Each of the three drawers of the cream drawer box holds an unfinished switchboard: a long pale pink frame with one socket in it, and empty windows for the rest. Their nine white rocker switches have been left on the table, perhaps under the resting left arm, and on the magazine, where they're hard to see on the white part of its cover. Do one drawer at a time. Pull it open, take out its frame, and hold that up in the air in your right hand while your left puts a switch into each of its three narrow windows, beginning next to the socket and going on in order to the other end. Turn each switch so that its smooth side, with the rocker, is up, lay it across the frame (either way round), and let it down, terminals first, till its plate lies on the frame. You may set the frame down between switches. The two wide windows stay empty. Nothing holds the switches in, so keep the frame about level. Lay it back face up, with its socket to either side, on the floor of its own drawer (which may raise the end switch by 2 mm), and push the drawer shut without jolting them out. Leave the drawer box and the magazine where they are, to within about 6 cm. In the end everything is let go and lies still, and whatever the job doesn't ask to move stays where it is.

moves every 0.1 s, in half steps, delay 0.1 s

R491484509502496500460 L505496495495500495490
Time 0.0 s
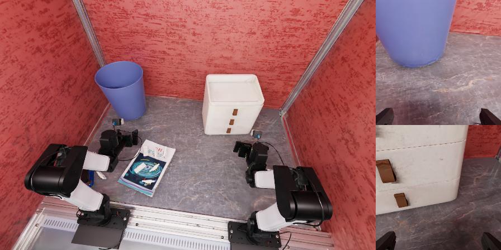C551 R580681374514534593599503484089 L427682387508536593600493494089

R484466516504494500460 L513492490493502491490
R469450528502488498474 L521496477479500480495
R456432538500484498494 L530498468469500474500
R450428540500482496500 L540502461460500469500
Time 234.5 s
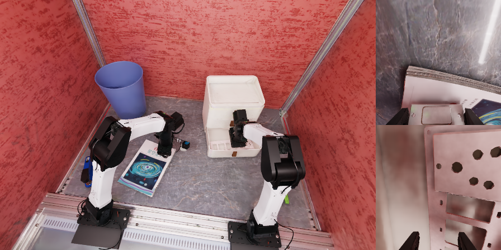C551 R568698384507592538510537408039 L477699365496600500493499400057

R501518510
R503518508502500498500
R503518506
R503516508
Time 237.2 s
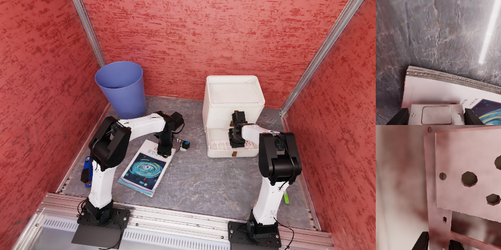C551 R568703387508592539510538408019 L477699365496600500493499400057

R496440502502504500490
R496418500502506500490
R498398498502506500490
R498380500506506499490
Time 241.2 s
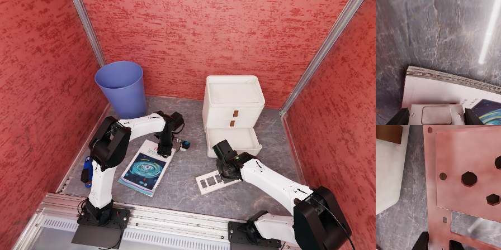C551 R545690337501593535532533411019 L477699365496600500493499400057

R498492504
R498496504
R498498502
R498498502
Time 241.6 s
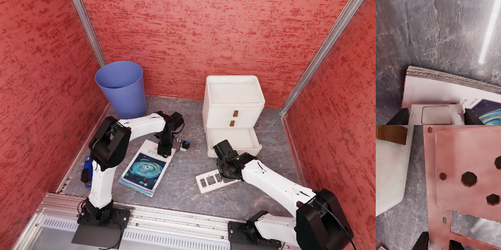C551 R545689338501593537531535411019 L477699365496600500493499400057

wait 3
R498514500
R498532500498498502490
R500546498
R502558496
R500556496
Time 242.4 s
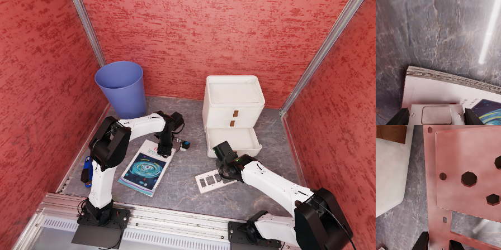C551 R545693338500593538530536412019 L477699365496600500493499400057

R498552496
R496542497
R496538497
R498534496
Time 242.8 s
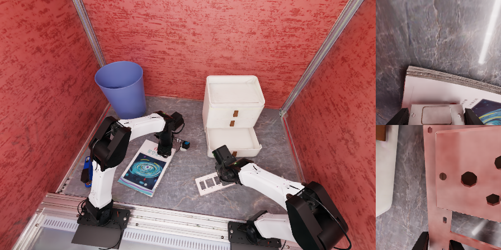C551 R545698338500592538531536412019 L477699365496600500493499400057

R500532496
R501532492494498501490
R501532492494498501490
R501532490492498501490
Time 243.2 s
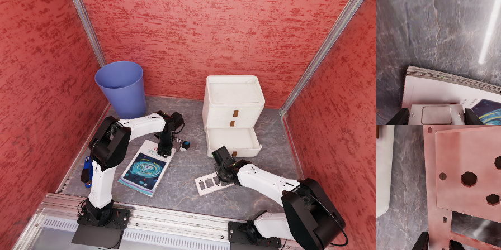C551 R545701339500592539530537412019 L477699365496600500493499400057

R501534490492498501490
R501528490492498501490
R501524488492498501490
R501520488492498501515
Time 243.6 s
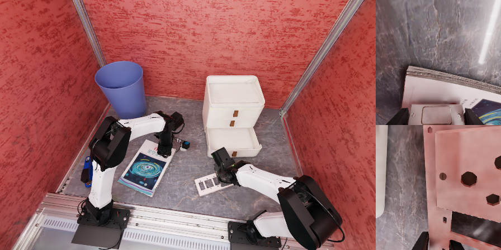C551 R545702339500592539530537412019 L477699365496600500493499400057

R501520488492498501515
R502520486492498501512
R502520484492498499500
R502518484492498499500
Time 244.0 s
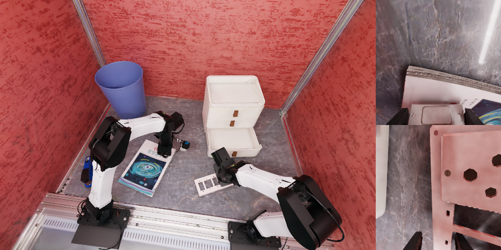C551 R545703339499592539530537412033 L477699365496600500493499400057

R503512490494498499500
R499490492498498502500
R497472492
R512458482496498502540
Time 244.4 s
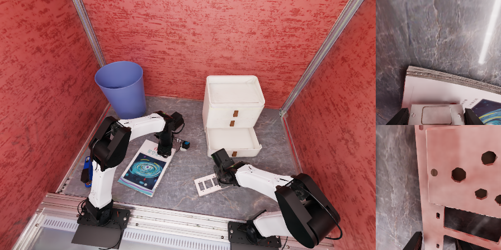C551 R545704337499593537531535412033 L477699365496600500493499400057

R525444475492496503540
R540446479491492505533
R550456480485486508514
R552472482485486506507
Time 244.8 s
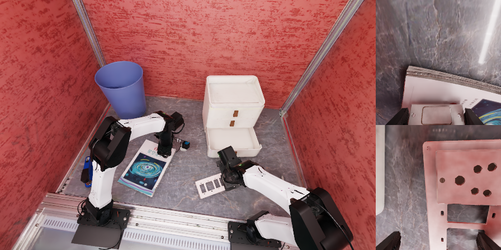C551 R551697335496594534529533410085 L477699365496600500493499400057

R546476484485486506500
R533476488489488507500
R528474495493490509500
R520474498495492509500
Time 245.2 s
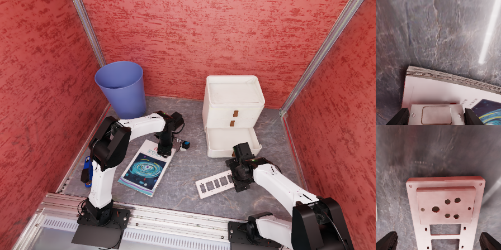C551 R559697333493597525529526408085 L477699365496600500493499400057

R518474498495492509500
R508476501499492506500
R508478501498494504500
R508482501498494504500
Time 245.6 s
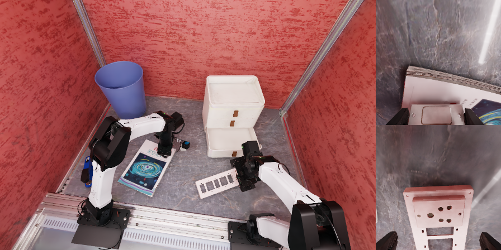C551 R562695332489597522530524408085 L477699365496600500493499400057

R512480503
R513482505500496504500
R512482503498494504500
R513482505498496504500
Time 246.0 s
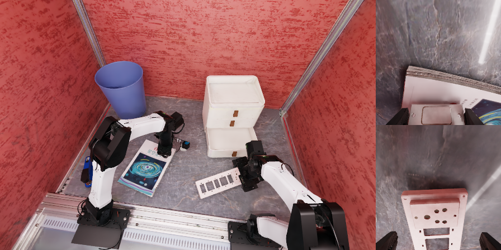C551 R565695331487597520530523407085 L477699365496600500493499400057

R507482505
R500486504
R498486504
R499488506
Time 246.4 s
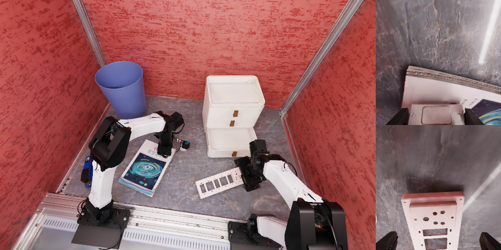C551 R566694331486597519530523407085 L477699365496600500493499400057

R499486506
R499486506
R501488506
R500494504
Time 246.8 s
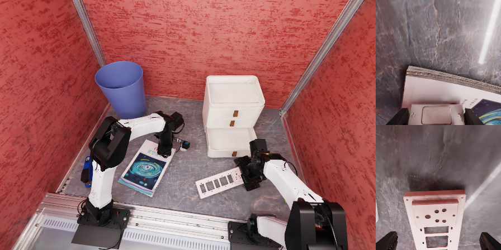C551 R566693332486597520531523408085 L477699365496600500493499400057

hold
hold
hold
R502500500504498503500
R504504500509498507500
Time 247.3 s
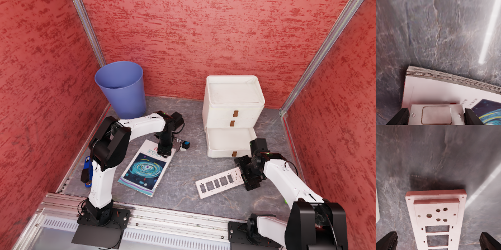C551 R566693332485597520531523408085 L477699365496600500493499400057

R506506497513496510500
R503512492518492516500
R501514492518490516500
R500514496518490516500
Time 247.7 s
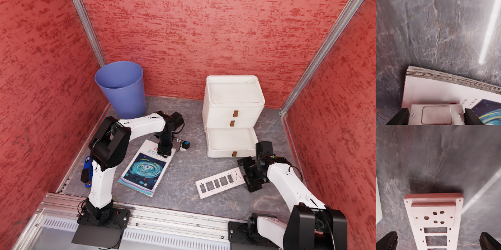C551 R568694330480595525529530409085 L477699365496600500493499400057

R494508501515490510500 L504484502504500498490
R492506503511492507500 L507468505507498493490
R489514507508494503500 L511446495513496488490
R489524509506496501500 L514428486516492484490
